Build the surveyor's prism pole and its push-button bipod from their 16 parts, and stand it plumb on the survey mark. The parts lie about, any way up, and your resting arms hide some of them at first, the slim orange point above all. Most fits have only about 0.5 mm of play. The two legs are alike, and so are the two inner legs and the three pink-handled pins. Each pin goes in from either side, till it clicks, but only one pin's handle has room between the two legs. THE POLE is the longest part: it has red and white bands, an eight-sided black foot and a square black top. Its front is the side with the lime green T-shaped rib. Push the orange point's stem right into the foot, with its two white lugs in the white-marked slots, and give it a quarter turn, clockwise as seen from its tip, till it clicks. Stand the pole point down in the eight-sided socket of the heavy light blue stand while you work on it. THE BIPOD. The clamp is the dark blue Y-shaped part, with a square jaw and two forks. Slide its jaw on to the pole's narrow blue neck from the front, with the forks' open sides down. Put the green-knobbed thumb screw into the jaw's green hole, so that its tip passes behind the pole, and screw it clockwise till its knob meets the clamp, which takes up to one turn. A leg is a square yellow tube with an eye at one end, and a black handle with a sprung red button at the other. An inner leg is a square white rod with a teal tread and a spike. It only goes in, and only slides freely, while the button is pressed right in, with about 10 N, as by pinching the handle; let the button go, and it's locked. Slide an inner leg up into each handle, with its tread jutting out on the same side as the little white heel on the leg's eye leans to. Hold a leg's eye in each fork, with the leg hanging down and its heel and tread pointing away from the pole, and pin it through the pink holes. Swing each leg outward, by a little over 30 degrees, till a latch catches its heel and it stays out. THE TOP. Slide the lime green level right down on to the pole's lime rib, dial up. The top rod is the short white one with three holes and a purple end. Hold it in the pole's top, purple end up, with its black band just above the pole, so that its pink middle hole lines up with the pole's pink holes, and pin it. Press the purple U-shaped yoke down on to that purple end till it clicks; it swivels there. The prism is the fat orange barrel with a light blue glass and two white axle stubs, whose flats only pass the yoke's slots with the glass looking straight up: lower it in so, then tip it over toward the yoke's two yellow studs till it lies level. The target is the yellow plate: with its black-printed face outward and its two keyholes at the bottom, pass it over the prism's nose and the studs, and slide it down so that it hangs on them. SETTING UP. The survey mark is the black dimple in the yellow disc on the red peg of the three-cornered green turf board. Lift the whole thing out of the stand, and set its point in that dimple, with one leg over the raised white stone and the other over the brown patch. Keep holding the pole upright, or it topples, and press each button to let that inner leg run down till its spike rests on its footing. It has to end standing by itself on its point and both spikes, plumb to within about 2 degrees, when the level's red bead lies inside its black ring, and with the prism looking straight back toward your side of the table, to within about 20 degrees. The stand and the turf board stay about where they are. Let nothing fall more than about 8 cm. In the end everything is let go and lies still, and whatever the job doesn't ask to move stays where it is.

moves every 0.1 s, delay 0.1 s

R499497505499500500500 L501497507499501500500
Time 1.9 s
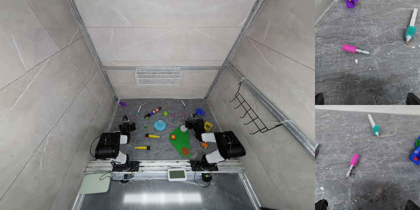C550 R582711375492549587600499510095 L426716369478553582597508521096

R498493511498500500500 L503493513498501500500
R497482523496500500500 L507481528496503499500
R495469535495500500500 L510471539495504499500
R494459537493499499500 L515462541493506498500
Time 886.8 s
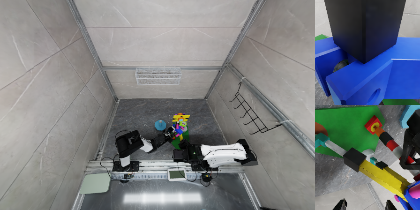C550 R551685312509574567437452561049 L538692339579513560561500420020

L500502499
L500503499
L500502499
L500502499
L500502499
L500503499
L500503499
L500502500
L500502500
L500502500
L500502500
L499502500
L499502500
L499502500
L499502500
L499502500
L499502500
L499502500
L499502500499500501519
L500502500499500501519
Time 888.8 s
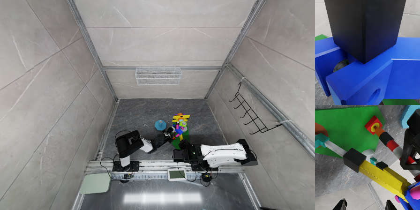C550 R551686312509574567437452561049 L538692338579512560561500420021

L500502500499500501517
L500503501
L500504500
L500504500
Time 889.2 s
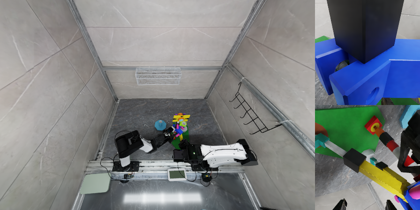C550 R551686312509574567437452561049 L538691338579512560561499420038

L500504500
L500504500
L500503500
L500503500
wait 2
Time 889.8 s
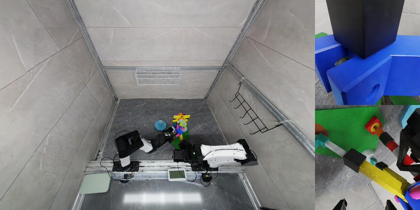C550 R551686312509574567437452561049 L538692338579514560561500420038

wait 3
R500498498 L499499500
R500497497 L498500498
R500492493 L495499496
R501488491499501500500 L492499495
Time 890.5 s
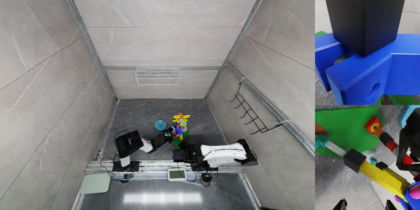C550 R551686311508573567437451561049 L538693338579514560561500420038

R505481493498504503500 L490498492
R510477498497507506500 L489498491
R519473504496511511531 L487498489
R526471509495514514531 L485497488
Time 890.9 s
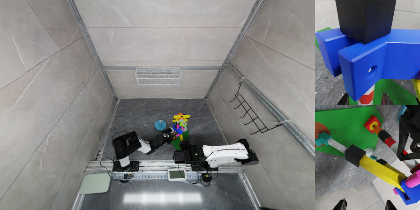C550 R551681309507575566441450563056 L535692336579514559560500420038

R531469513496516517516 L483493487
R530469513497516517500 L482490487
R528470513498514517500 L481485487501499499540
R527470513499513518500 L481484487501498500540
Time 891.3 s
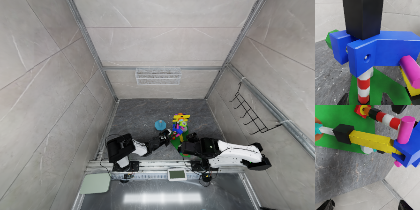C550 R561672314505578563464443574079 L530689331580512559559499419047

R525470514500513517500 L481484488500498501523
R521470514501513517500 L482486489
R515471516501513516500 L483490491499498504500
R511474518501514515500 L485495492498498505500
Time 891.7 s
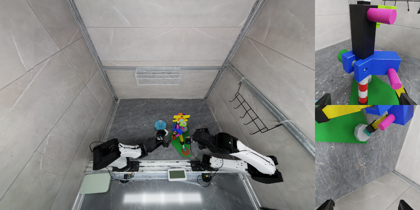C550 R573664318504578562490438578079 L525678327581506559559498419079

R507474519502515516500 L489503494497498507500
R505472521503515517500 L491509496497498507500
R504471523504515517500 L495512499497498507500
R504471525504515517500 L497512501498499506500
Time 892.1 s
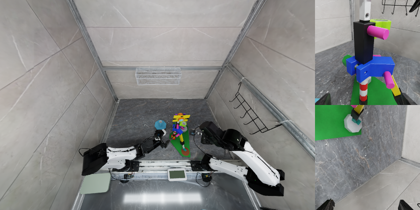C550 R581657324509579561518439577079 L521674324580508559560498420079

R504471526506515517500 L499511501499499504500
R505470526507515517500 L500507501499499503500
R505468527509516516500 L500506502
R506467528510516516500 L500505502
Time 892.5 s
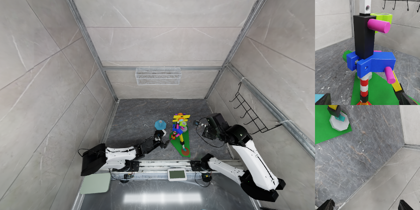C550 R586652328512579560538441571079 L521675324580510559560499420079

R501474523509511513500 L500504502
R502476522510511513500 L500503501
R502476520510510512500 L500502501
R504473521511511512500 L500502501
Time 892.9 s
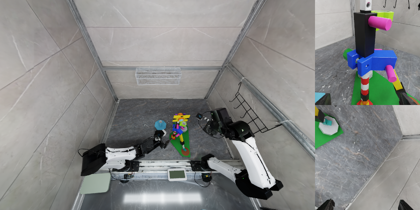C550 R589648333514579560555444562079 L520676325579511560560499420079

R501475520511508510500
R499477518511507509500
R499479517511507508500
R500478518511507508500
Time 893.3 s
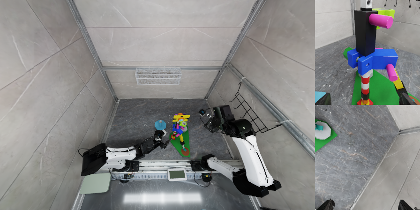C550 R591645335515578561562445556079 L520676325579512560561500420079

R501477518511507508500
R501477518511507507500
R501477518511507507500
R500479516511506507500
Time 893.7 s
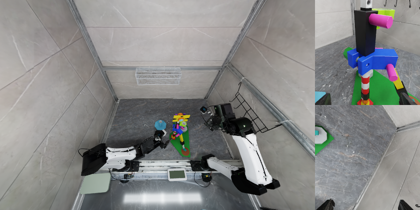C550 R592643337517577561568446550079 L520676325579512560561500420079

R500480514510504506500
R498482512509502505500
R497483512509501504500
R497482511509501504500
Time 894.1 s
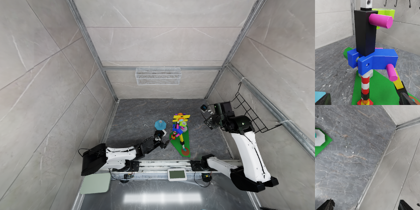C550 R593643339518578560570447547079 L520676325579512560561500420079

R497482511509501504500
R497485510508501503500
R498491507505500502500
R499497504
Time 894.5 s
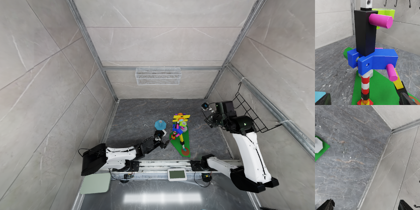C550 R592639341516574566572446543079 L520676325579512560561500420079

R499499502
hold
hold
R499499505501506504500
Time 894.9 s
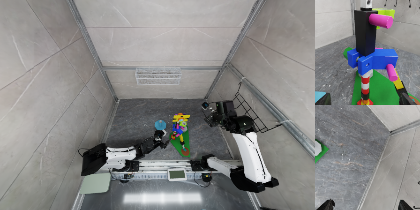C550 R592639342516573566573446542079 L520676325579512560561500420079

R497499510503511508500
R494505510501515512500
R493511507499517515500
R496518502495517516500
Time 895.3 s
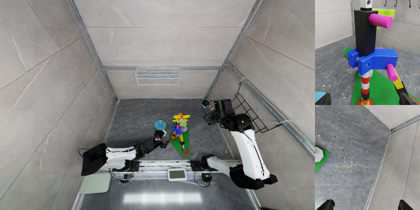C550 R591640345516574565580452535079 L520676325579512560561500420079

R500521496492517517500
R501525492489516517500
R502530490486516518500
R501533488484516518500
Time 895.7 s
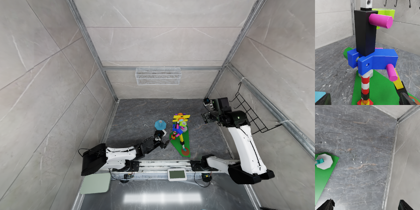C550 R591644346513580559593469521079 L520676325579512560561500420079

R500534487484516518500
R499535485483515518500
R498535485483515518500
R498534485483515518500
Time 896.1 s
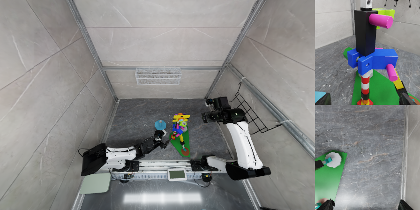C550 R592650345509586549599485508079 L520676325579512560561500420079

R497534484483515518500
R497533484483516518500
R496532484483516519500
R496531484484516519500
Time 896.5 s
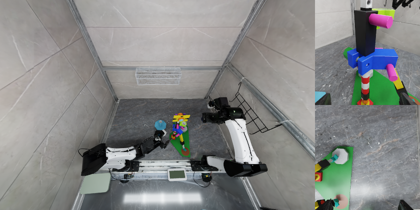C550 R593658344501592539600502492079 L520676325579512560561500420079

R495531484484516519500
R494530483484516519500
R494529484484516519500
R494529484483517519500
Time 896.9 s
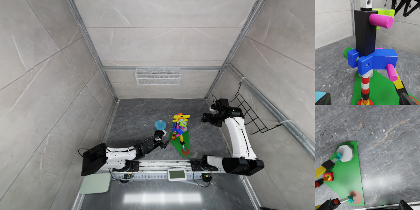C550 R594664343492595531595517473079 L520676325579512560561500420079

R493528484484517519500
R492527484484517519500
R492526484484517519500
R492524485485516519500
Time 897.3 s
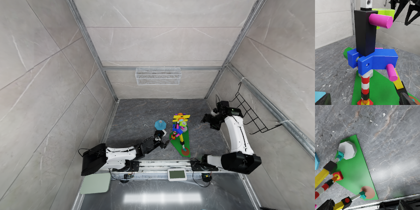C550 R594671341481596523584528454079 L520676325579512560561500420079

R492523486486514518500
R491519487488511515500
R491516488490510513500
R491515488490509513500
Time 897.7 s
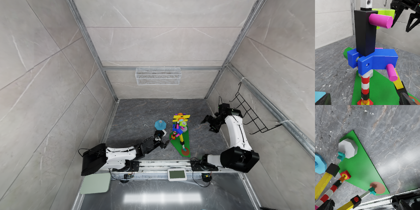C550 R595676340472594519572534439079 L520676325579512560561500420079

R492515487490509513500
R492513487490507511500
R491512487491506511500
R490512487491505510500
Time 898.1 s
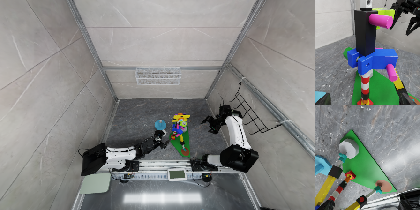C550 R595679340466592518562537431079 L520676325579512560561500420079

R491510487492504509500
R491508487492502507500
R491507488493500506500
R491507487493499506500
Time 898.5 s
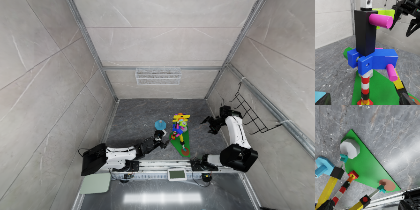C550 R595680340464592519558537428079 L520676325579512560561500420079

R491507487493499506500
R491507487493499505500
R492505488494499504500
R494503490495499503500
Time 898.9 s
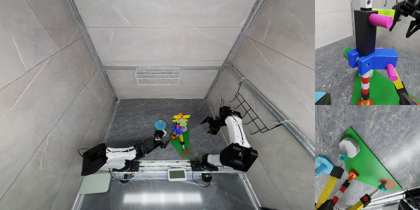C550 R594681339462591516557537427079 L520676325579512560561500420079

R496501493497499502500
R498501496
R499501498
hold
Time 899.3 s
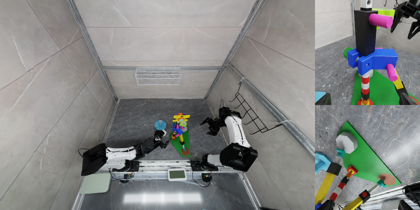C550 R593681337460591514557536426079 L520676325579512560561500420079

hold
hold
hold
hold
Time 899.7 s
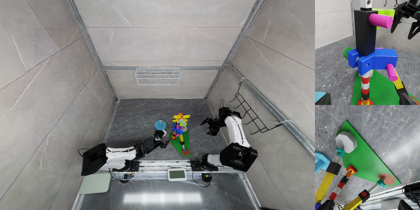C550 R593682337460591513557536426079 L520676325579512560561500420079

hold
hold
hold
hold
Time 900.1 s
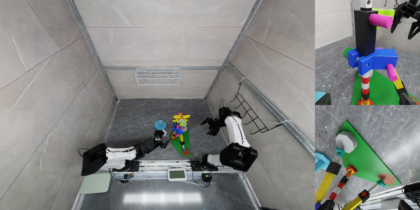C550 R593682337460591513557536426079 L520676325579512560561500420079

hold
hold
hold
hold
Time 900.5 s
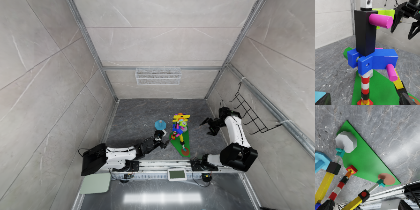C550 R593682337460591513557536426079 L520676325579512560561500420079

hold
hold
hold
hold
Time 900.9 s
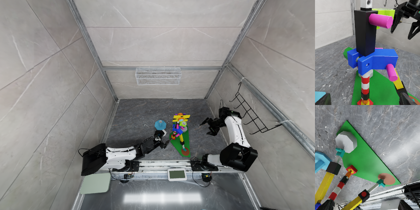C550 R593682337460591513557536426079 L520676325579512560561500420079

done
